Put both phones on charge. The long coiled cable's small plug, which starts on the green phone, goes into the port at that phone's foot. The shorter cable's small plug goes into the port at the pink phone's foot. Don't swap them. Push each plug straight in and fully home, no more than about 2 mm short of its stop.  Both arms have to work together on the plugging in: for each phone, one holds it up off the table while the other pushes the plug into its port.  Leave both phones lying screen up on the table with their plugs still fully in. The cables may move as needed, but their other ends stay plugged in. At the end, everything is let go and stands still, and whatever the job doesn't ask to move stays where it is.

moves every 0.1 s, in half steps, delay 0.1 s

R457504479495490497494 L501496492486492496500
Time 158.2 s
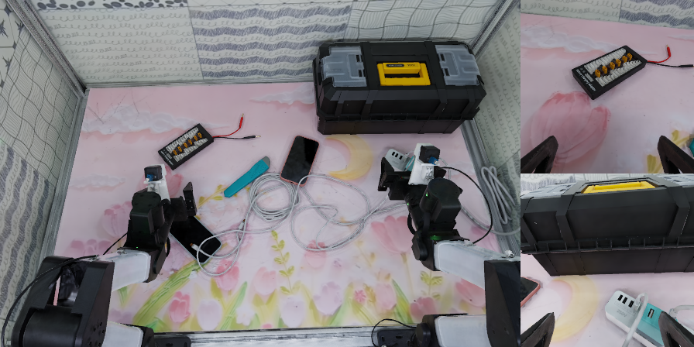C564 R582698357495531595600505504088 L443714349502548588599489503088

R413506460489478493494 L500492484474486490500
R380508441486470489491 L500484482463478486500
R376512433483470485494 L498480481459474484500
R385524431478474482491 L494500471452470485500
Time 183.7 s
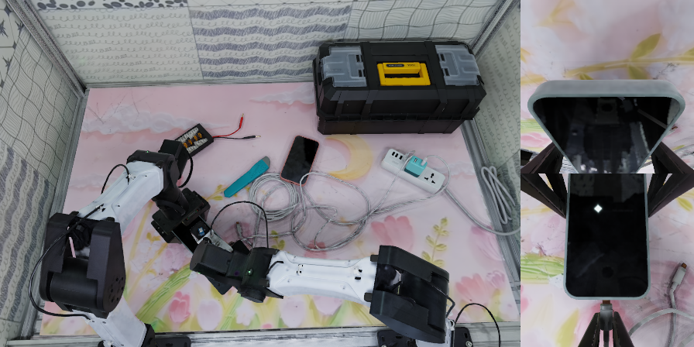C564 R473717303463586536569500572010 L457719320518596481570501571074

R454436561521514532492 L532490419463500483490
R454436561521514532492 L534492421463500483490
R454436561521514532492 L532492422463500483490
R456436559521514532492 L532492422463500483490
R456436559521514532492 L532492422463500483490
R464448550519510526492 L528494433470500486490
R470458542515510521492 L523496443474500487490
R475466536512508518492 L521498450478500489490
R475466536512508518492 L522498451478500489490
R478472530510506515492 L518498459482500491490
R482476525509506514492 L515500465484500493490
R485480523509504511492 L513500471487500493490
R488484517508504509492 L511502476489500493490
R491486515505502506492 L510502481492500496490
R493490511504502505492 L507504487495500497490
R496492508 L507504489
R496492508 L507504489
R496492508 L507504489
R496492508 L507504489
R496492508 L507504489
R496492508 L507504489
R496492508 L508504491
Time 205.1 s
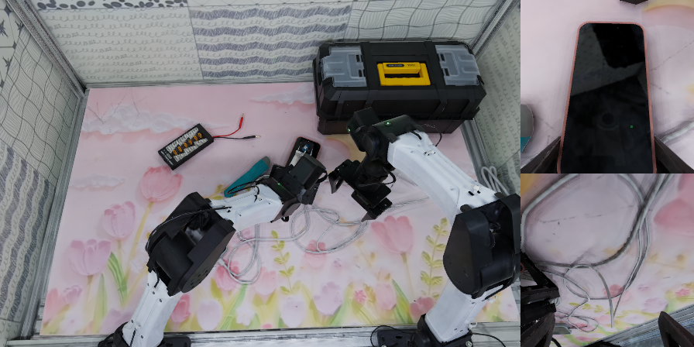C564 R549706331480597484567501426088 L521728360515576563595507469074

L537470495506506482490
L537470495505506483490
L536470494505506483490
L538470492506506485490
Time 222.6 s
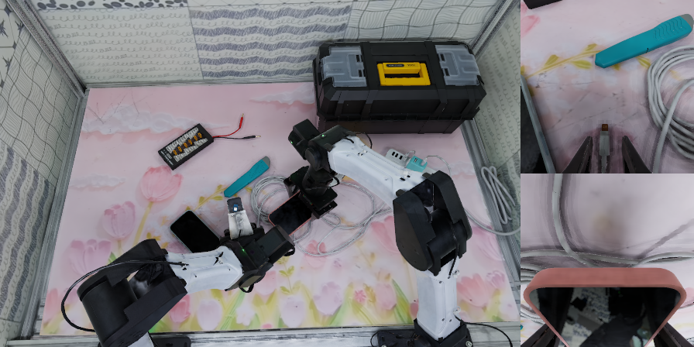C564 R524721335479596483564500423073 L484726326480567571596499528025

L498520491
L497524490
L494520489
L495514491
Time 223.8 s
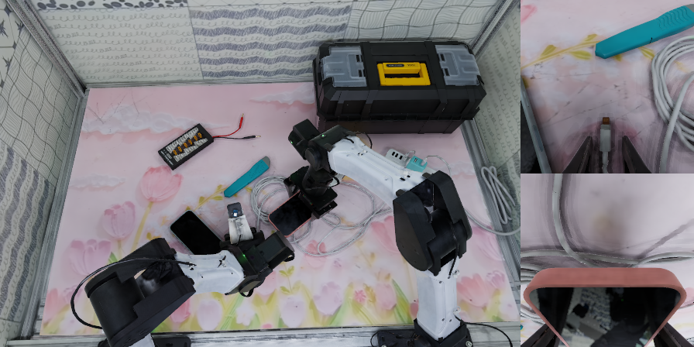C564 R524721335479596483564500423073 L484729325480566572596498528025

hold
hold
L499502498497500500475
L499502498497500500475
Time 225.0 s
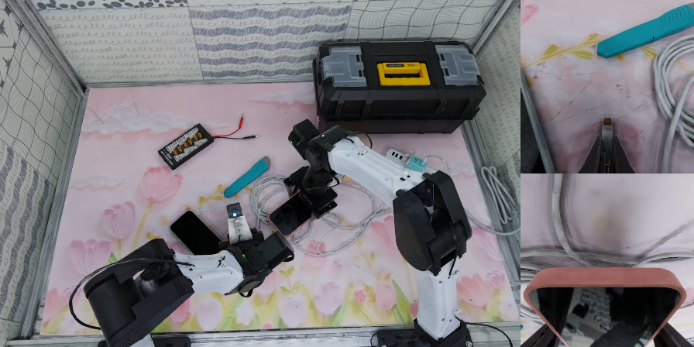C564 R524721335479596483564500423073 L483728324480567571596499528008

L520442496503532497493
L523454494503544500493
L525470490501554502493
L537474495503558497493
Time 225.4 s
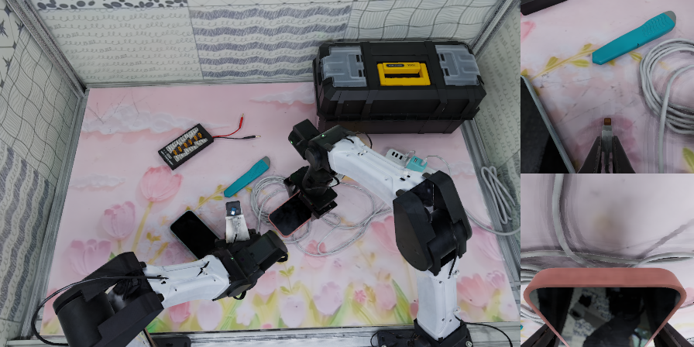C564 R524721335479596483564500423073 L484722322489568572599500515008

L546474496505562496493
L547472501508562494493
L550470501508562491493
L551468502508564491493
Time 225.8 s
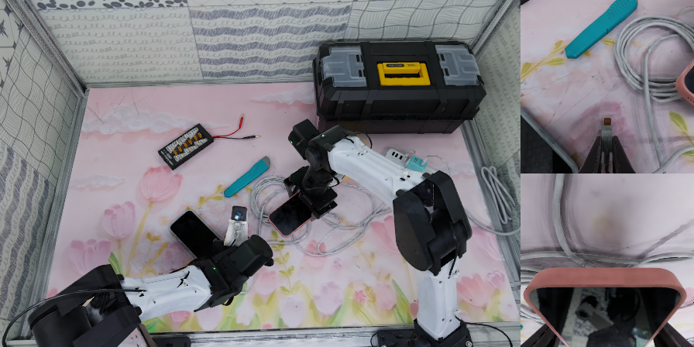C564 R524721335479596483564500423073 L486723319508570571599501488008

L554468500510564490493
L553466498510566490493
L553466495510566490493
L553466495511566488493
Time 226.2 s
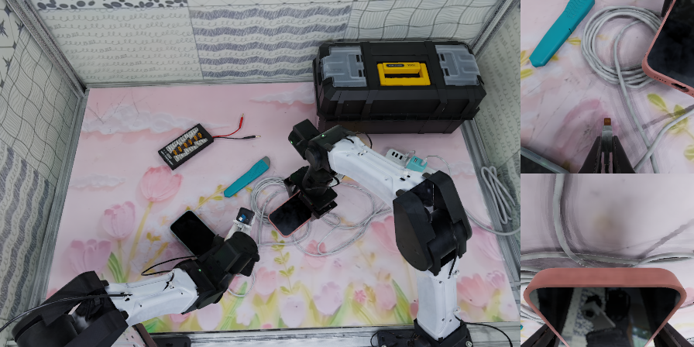C564 R524721335479596483564500423073 L490723316527572564592500461008

L556464493511568488493
L556466493511566488493
L549464496511552488493
L547464503513538487493
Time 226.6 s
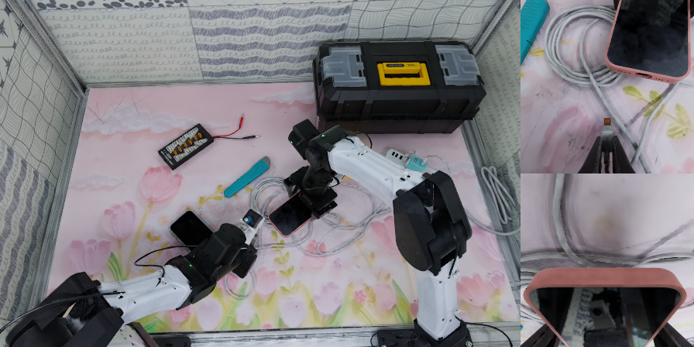C564 R524721335479596483564500423073 L493723314544573553578498438008

L544462510513528487493
L544462519513522487493
L543462524511518488493
L544460529513516487493
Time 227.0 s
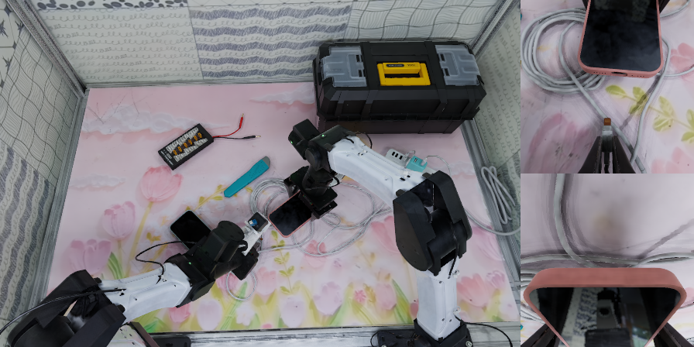C564 R524721335479596483564500423073 L496724313550573547570497429008

L537460527513512487493
L530462524513510487493
L526460523513508487493
L526460523513506487493
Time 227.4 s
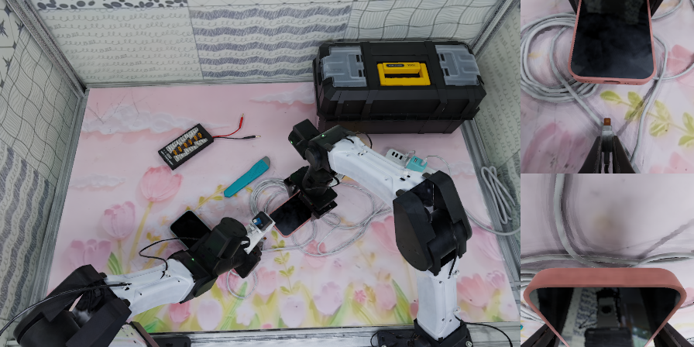C564 R524721335479596483564500423073 L498724313552573545568497426008

L527460524513506487493
L527460524513504487493
L523464522511504488493
L515474516509502492493
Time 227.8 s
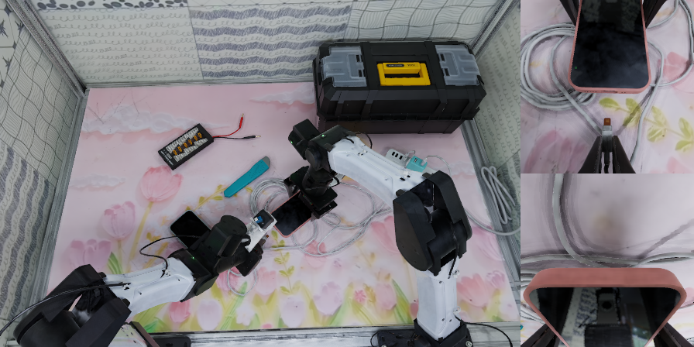C564 R524721335479596483564500423073 L500721314555570546566497425008

L508484509506502495493
L504492505
L501496502
hold
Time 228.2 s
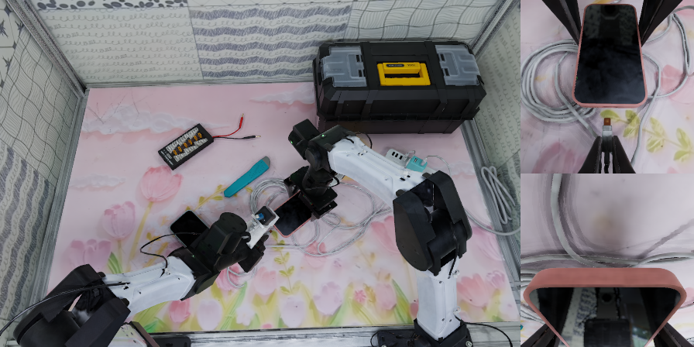C564 R524721335479596483564500423073 L501719316557567547565497424008

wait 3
R496502501
R493504501
R490506500500498500490
R489508499
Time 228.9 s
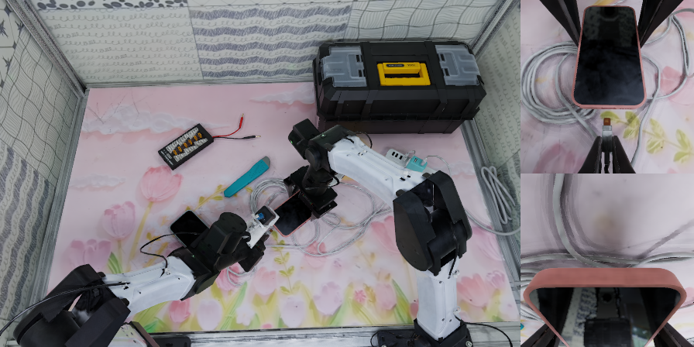C564 R524720336479596484564501423073 L501719316557567547565497424008

R490510498
R492512496
R493512498
R495512497
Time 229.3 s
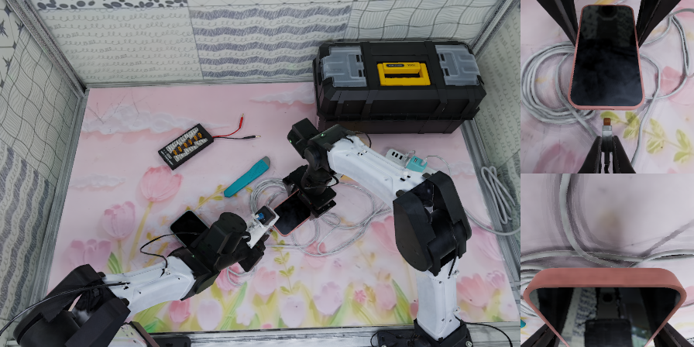C564 R523720336479596484565502424073 L501719316557567547565497424008

R495512497
R496514495
R497514497
R500512500
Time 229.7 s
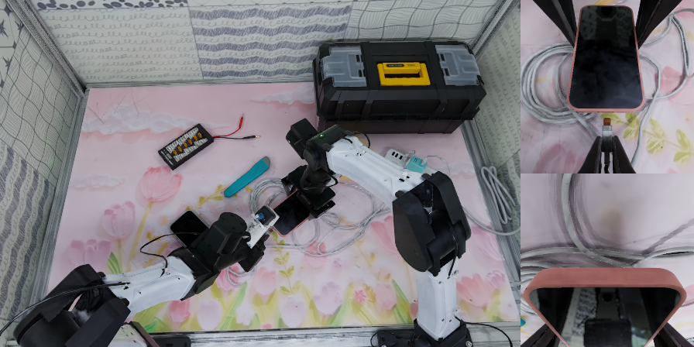C564 R522720336479596484565502424073 L501719316557567547565497424008

R500510500
R500504503
hold
hold
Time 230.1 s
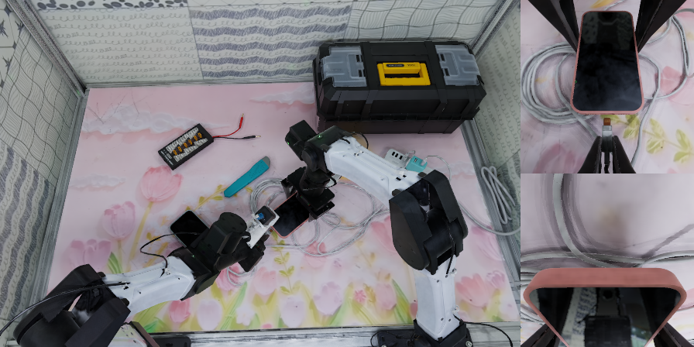C564 R522721335480596483565500424073 L501719316557567547565497424008

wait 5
R496500495499498498490
R491500492
R488500489499494498490
R488500482499494498490
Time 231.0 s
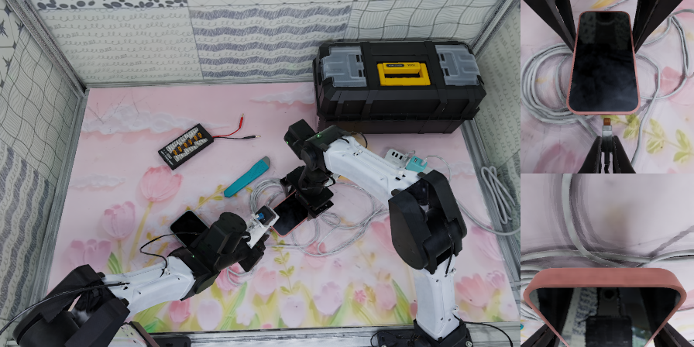C564 R521721336479596483566501425073 L501719316557567547565497424008

R492502484
R494500487
R496500485
R498500488
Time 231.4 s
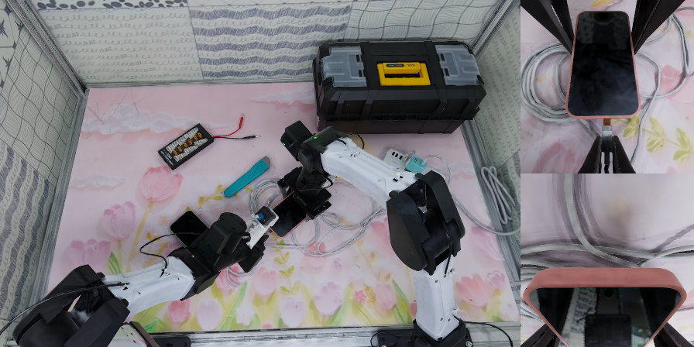C564 R520721335480597484567501426073 L501719316557567547565497424008

R504500492
R504500492
R501500492
R501500492
R501500492
R501500492
R501500492
R501500492
R502500493
R502500493
R502500493
R502500493
R502500493
R502500493
R506500498497502500490
R513500503497504500490
R515500506497506500490
R518500509498508501490
R513502513501506502490
R510502515503506500490
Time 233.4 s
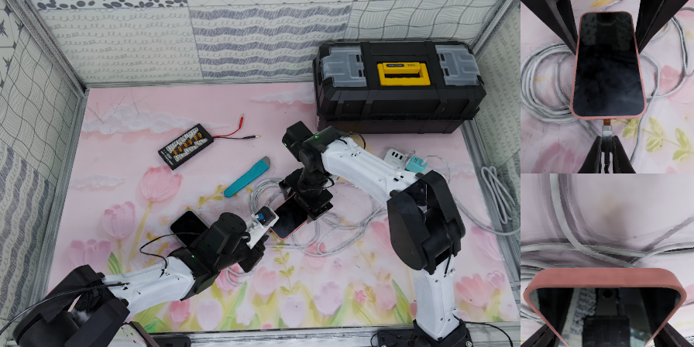C564 R521721334480596481566499425073 L501719316558567547565497424008

R504502507503502500490
R500502503
R500502503
R502504506
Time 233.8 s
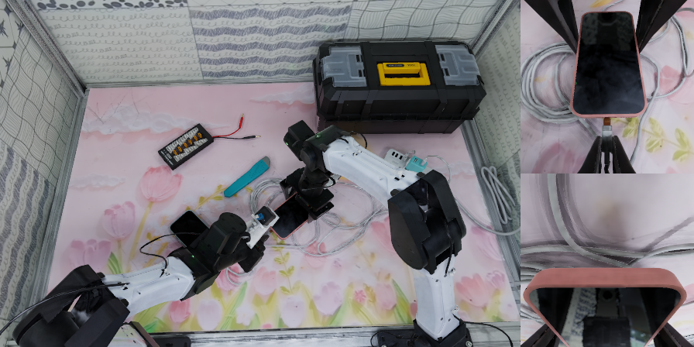C564 R522721334480596481566499425073 L501719316558567547565497424008

R504504507
R504504507
R504502507
R504504507
R504502507
R502502509
R500498510
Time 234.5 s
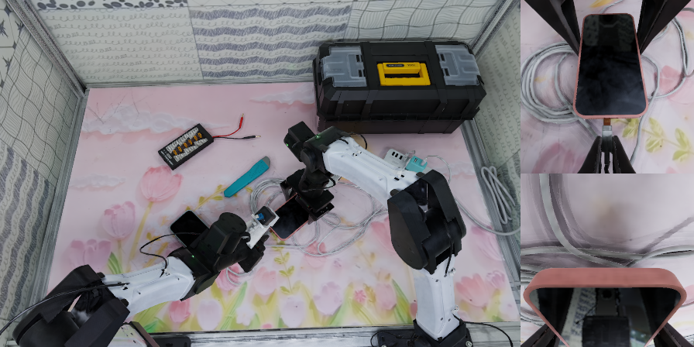C564 R522722334480596480566498425073 L501719316558567547565497424008

R500496510
R502496506
R503496503
R501496502
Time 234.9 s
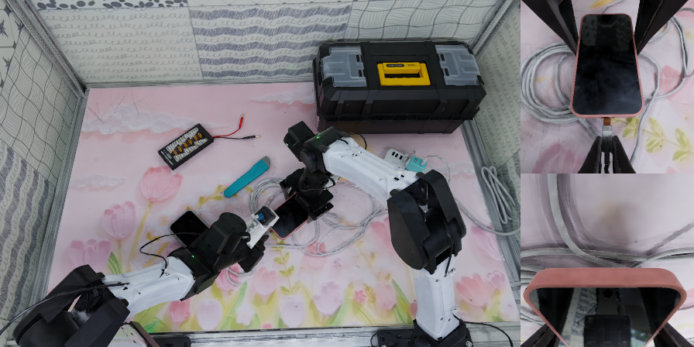C564 R522722335479596482566500425073 L501719316558567547565497424008

R501496502
R501496502
R500494500
R500494500
R500494500
R500496500
R500496500
R500496500
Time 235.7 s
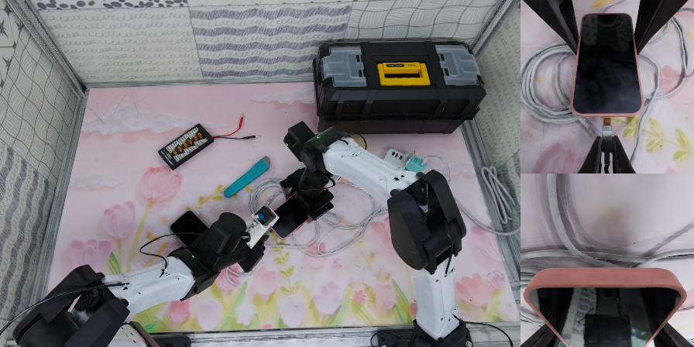C564 R522722335480596482565500424073 L501719316558567547565497424008

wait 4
R495500497500498500490
R492500494500496500490
R490500490
R486500489500494500490
R487500490
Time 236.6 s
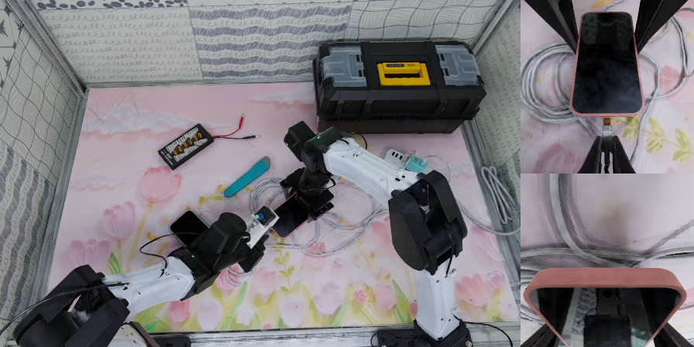C564 R522722335480596482566500425073 L501719316558567547565497424008

R491500492
R496500495
R499500498500500500490
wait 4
R485498491497498505490 L512482508505500493493
R473494483493496511490 L523466515510502487493
R465492479491496515490 L531456519513504484493
R456490474490496519490 L537444524518504480493
R448488468486494521490 L542428530521504475493
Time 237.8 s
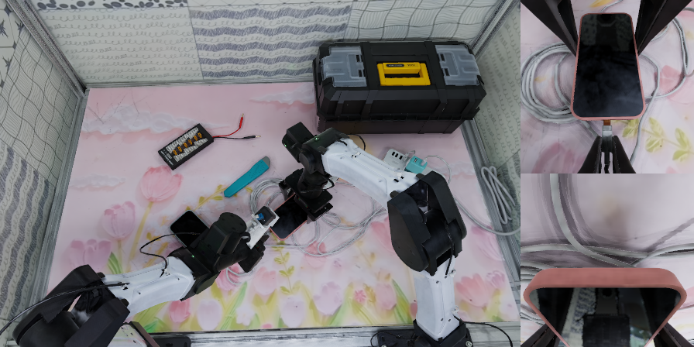C564 R521722334480596483566500425073 L501719316558567547565497424008

R443486459483492524490 L549412538527504470493
R446488459485494523490 L549414538526504471493
R446488459485494523490 L547414536526504471493
R446488459485494523490 L547414536526504471493
R446488459484494521490 L547414536526504471493
R455490467487494519490 L538430531521504475493
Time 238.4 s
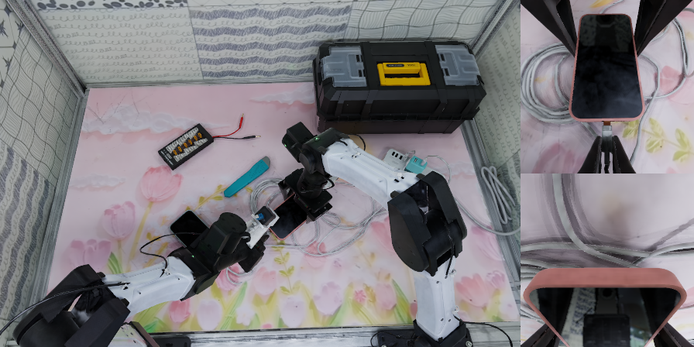C564 R521721334479596483566501425073 L501719316558567547565497424008

R460492473490496516490 L531444526518502480493
R467492478490496513490 L528454521513502484493
R474494480492496512490 L522460521511502486493
R478494482492496509490 L518466519511500488493
R480496485494496508490 L515472516508500491493
R484496487494498505490 L511476514506500492493
R488498489494498505490 L509480514506498495493
R492498491494498502490 L504486512505498496493
R496500493 L503490510
R496500493 L503490510
R496500493 L503490510
R495500491 L503490510
R495500491 L505490509
R496500493 L505488509
R496500493 L505490509
R496500493 L504490507
R496500493 L505490506
R495502491 L504492505
R495504491 L504494505
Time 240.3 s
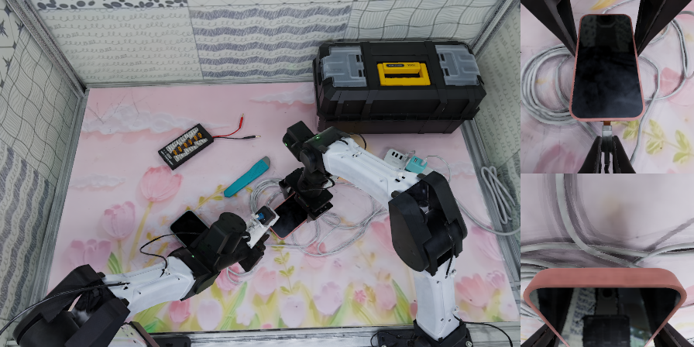C564 R521721335480596483566501425073 L502718316558566548565497424008

R494504489 L503494503
R494504489 L503494503
R495504491 L503494503
R495504491 L501494504
R495504491 L501494504
R495502491 L504494505
R496500493 L504492505
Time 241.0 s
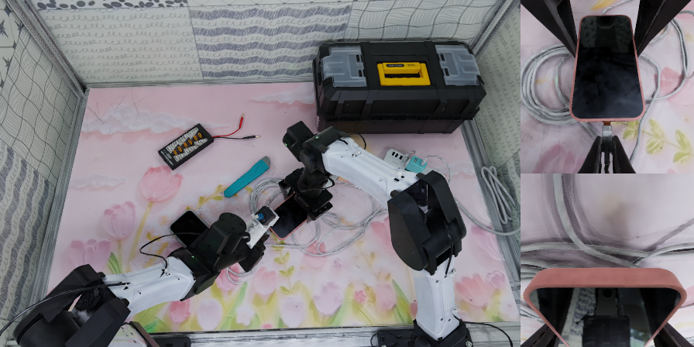C564 R521721334479596482567500425073 L502719316558566548565497424008

R496500493 L504492505
R496500493 L504492505
R496500493 L504494505
R498500494 L502492506
R496500493 L502492506
R496500493 L504492505
R498500494 L504492505
R496500493 L504492505
R489502493500500503490 L515476509506502492493
R482502494499500506490 L527460514510504487493
R472502491499500508490 L539438520516506479493
R463504489499498511490 L551414528523508471493
R462502485497498513490 L551408531524508470493
R465504482496498511490 L551406534526508469493
R465504482496498511490 L551406534526508469493
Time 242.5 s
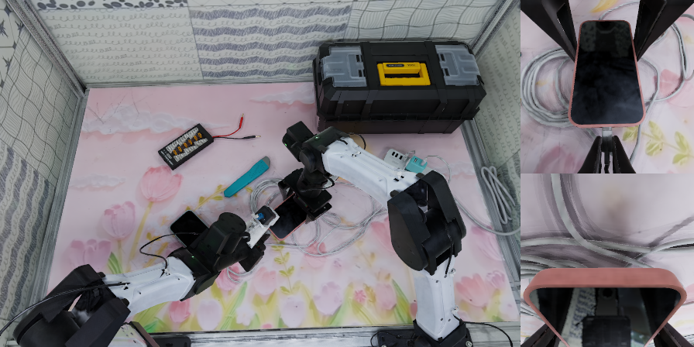C564 R520721334478596481567500425073 L502718316559565548565497424008

R466504484498498510490 L552406532526508469493
R465504482498498510490 L551406531526508469493
R463504483498498510490 L549406532526508469493
R471504490499498508490 L546420527523506474493
R476504496501500507490 L539434522518506478493
R487504497501500502490 L528448518513504484493
R497502500502500499490 L523458515510502487493
R506502501502500496490 L516468513508502491493
R506502501 L516468513508502491493
R506502501 L512474511506500492493
R506502501 L508480509503500495493
R506502501 L506486508503500497493
R506502501 L502490506502498499493
R506502501 L501494504500498500493
R506502501 L497500503498498501493
R506502501 L496502501
R506502501
R506502501
R506502501
R506502501
R506502501
R506502501
R506502501
R504502499
R506502501
R506502501
R504502499
R503502500
R503502500
R504502502
R504502502
R504502502
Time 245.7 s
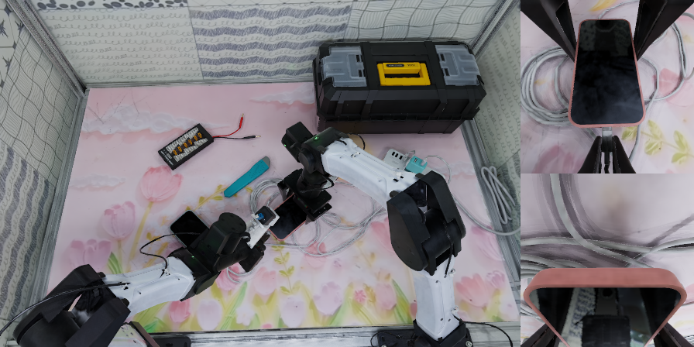C564 R520721333479596481567500426073 L502718316559566547565497424008

R510502510505502496490 L492512494497500505493
R515500519506504495490 L487524487494500508493
R515500519506504495490 L487522487494500508519
R514500520507502496490 L486522489494498508519
R514500520507502496490 L486522489494498508515
R514498530509504498490 L483528483489500509500
R513496535512506498490 L484532480488500510500
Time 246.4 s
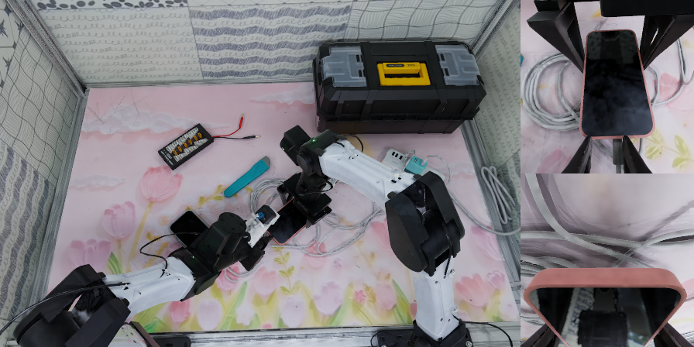C564 R520722331480596478568497426073 L503717317559564549565497424026

R512496537513506500490 L482534478488502510500
R509496536513504500490 L477512475488500510500
R508496535513504500490 L470490470489502512500
R505470516510504500490 L465468469490500510500
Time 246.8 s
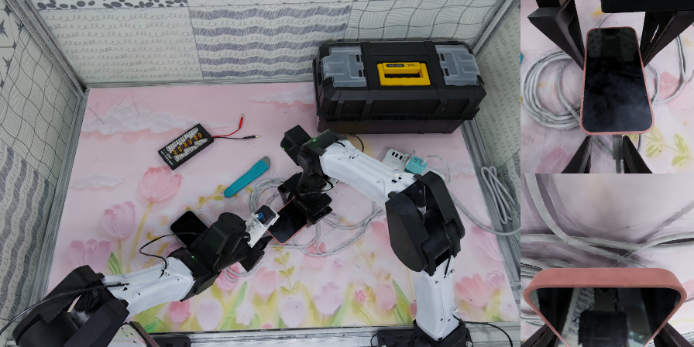C564 R521722332481596479567497426073 L502717316559565548566497424026

R501442494508502501490 L464456472492500509500
R499418467507502502490 L455460477492500509500
R501400448505506503490 L445470480489500512500
R508422421501512502490 L439482482489502512500
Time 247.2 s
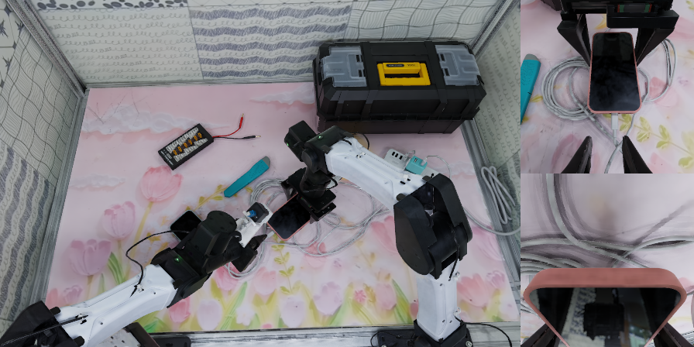C564 R523716333481597484566501425073 L498706315559564550567497426026

R519458402496518498490 L448486480488506510500
R524488403493522498490 L458492477488508510500
R522500413496526498490 L463488476489510509500
R515498423501528502490 L464484478491510508500
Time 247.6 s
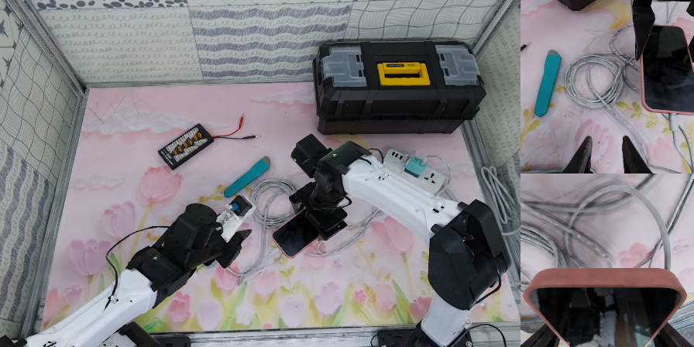C564 R527709318481597484561499421073 L490700315556565551569498427026

R510496427504526505490 L464482481491510508500
R510504427504526505490 L476494481491510505500
R512512426504526505490 L488506479491510505500
R509516436501524504490 L497516477491510505500
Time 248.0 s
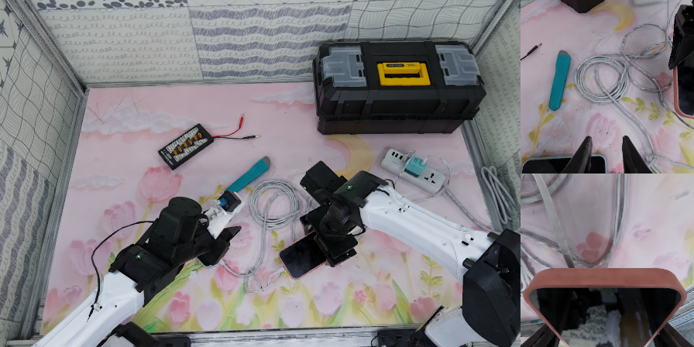C564 R531710305480597487551500414073 L485695315556566551569498427026

R507532442501518504490 L499514480491508505500
R505546449501514504490 L500510484493508504500
R501542463501508504490 L500508487494508502500
R501548466501504504490 L500506490497506503500
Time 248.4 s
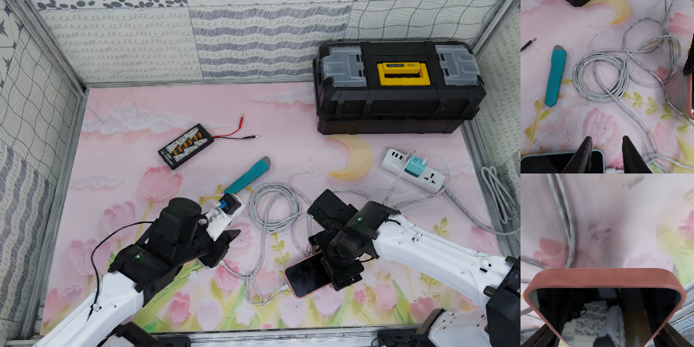C564 R534716295479597489544499410073 L484697313556568548567497426026

R496554470504502505490 L501504494
R497556471504502505490
R495550478
R491538492
